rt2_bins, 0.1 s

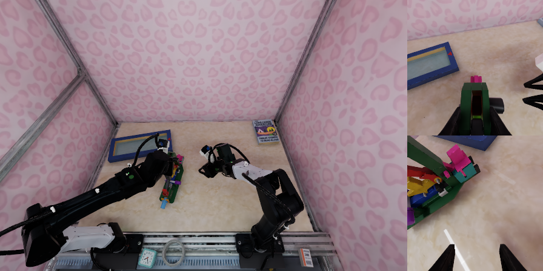R 328 -67 87, 29 68 -67, 74 -61 -29, 53. L 300 92 227, 80 -17 -57, -21 -98 -1, 32. Camera -114 -80 884, 64 1 -77, 0 -100 -2

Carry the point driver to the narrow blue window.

0 128 128 128 128 128 128 112 130 128 128 129 128 124 255
